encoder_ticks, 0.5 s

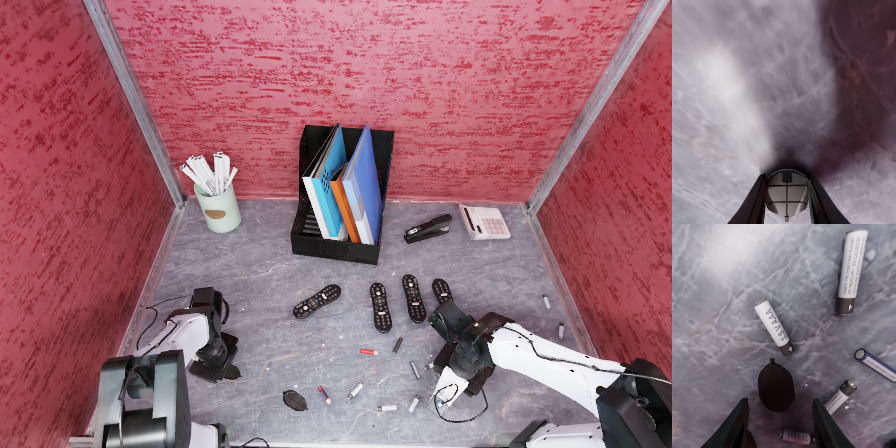R joints 34 79 40 -51 -1 -107, 166 -197 38, 0 -1 -100, 64 77 0, 47. L joints 7 83 37 -44 0 -62, 201 333 13, 0 0 -100, 94 -34 0, 33. Camera -111 81 910, 65 -1 -76, -1 -100 1
2433,2946,2505,1466,2040,836,47,2132,2995,2469,1550,2049,1337,33

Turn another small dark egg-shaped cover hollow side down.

2237,2964,2640,1334,1749,760,48,2176,2791,2463,1484,2117,1516,0
